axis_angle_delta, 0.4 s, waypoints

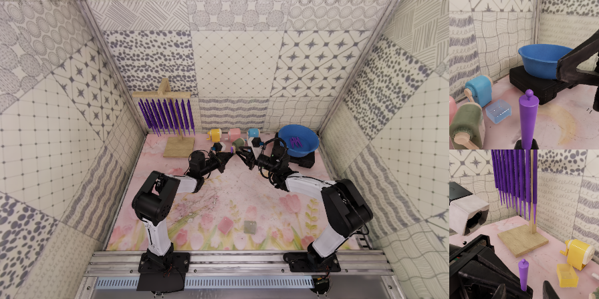R 401 -12 237, 54 84 -5, 84 -54 -1, 28. L 420 28 184, 56 -83 -4, -83 -56 3, 4. Camera -119 61 881, 63 0 -77, 0 -100 0

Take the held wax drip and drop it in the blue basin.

right position: 0.0 0.3 1.0; rotation: 0.86 -0.47 -0.18 1.7; gripper: 2.8
left position: -0.1 -0.1 0.8; rotation: -0.17 -0.86 -0.48 2.0; gripper: 0.0
